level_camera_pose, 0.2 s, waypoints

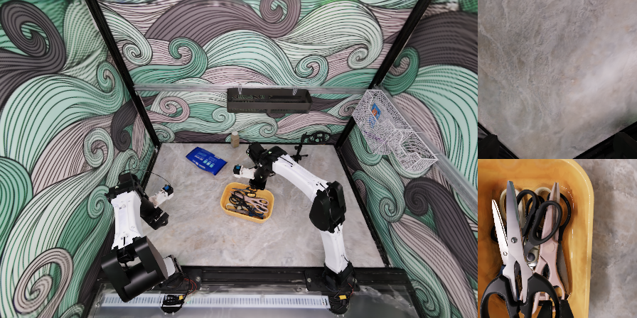R 74 761 474, -24 97 7, 28 0 96, 5. L -323 755 328, 10 99 14, 79 1 -61, 88. Camera 893, 1 77 64, 100 -1 0
R518690369476597507528500596005 L419689332510599514579501439088

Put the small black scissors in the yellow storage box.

R513695361476597506523500597000 L419689332510599514580501439089
